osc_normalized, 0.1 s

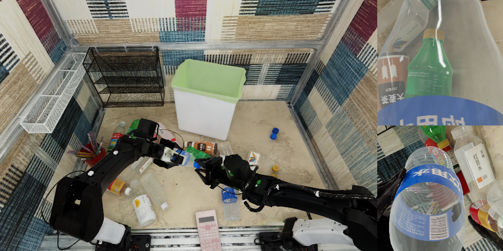R 233 19 188, 54 75 -38, -54 -3 -84, 39. L 289 95 162, 13 -74 -66, -78 33 -53, 58. Camera -119 49 868, 63 0 -78, -2 -100 -2

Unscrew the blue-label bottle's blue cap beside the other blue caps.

[-0.005, 0.000, -0.005, 0.000, -0.003, 0.004, 0.54, 0.000, 0.000, 0.000, 0.000, 0.000, 0.000, -0.09]
